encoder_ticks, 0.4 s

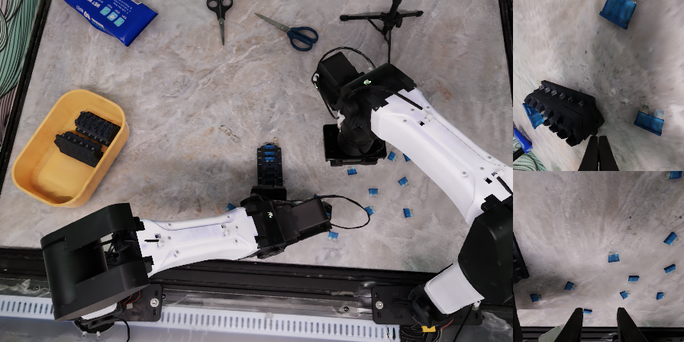R joints 31 99 78 -72 1 29, 261 -152 105, -2 -5 -100, 3 -100 4, 30. L joints -70 107 62 -34 -33 23, 206 -3 29, 57 2 -82, -82 1 -57, 0. Camera -2 -5 845, 31 3 -95, 1 -100 -3
2397,3174,2939,1230,2065,2382,30,1249,3267,2755,1665,1677,2311,0

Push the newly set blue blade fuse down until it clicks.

2397,3173,2939,1230,2065,2382,29,1248,3260,2756,1666,1669,2309,0
